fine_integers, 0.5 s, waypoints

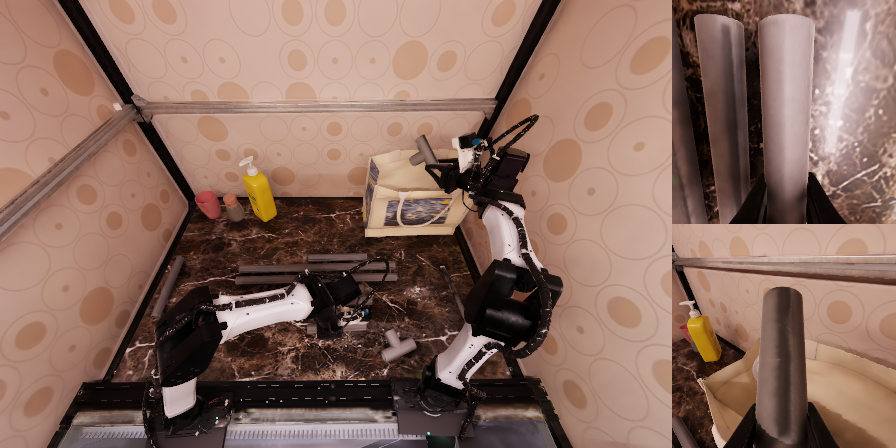R 509 -367 358, 80 58 -16, 58 -81 -4, 31. L 178 -62 41, 1 -17 -98, -100 -1 -1, 26. Camera -55 -51 795, 64 -4 -77, -6 -100 1
50948,-36696,35764,-20217,-6057,-17048,3119,17763,-6233,4090,21453,-21294,2008,2608

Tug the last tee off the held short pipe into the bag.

54292,-36215,32322,-23750,-5227,-15219,0,17863,-7655,4781,20698,-21363,2808,0
